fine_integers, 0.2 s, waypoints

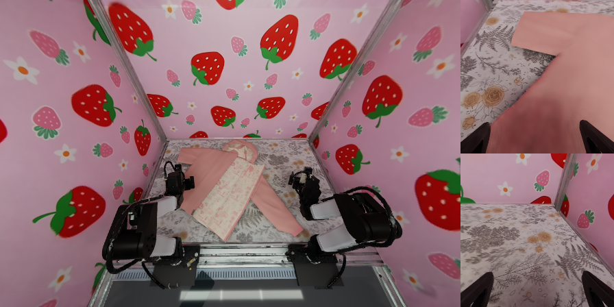R 358 -347 103, 92 -30 -24, -28 -95 13, 95. L 361 344 65, 78 17 -60, 16 -98 -8, 95. Camera -52 63 799, 64 0 -77, -1 -100 0
35810,-34730,10336,22704,-2034,17345,9520,36051,34406,6481,-26907,-1639,-13247,9520

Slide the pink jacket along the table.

35810,-34731,10338,22704,-2035,17345,9520,34735,34735,6070,-28376,859,-10751,8830
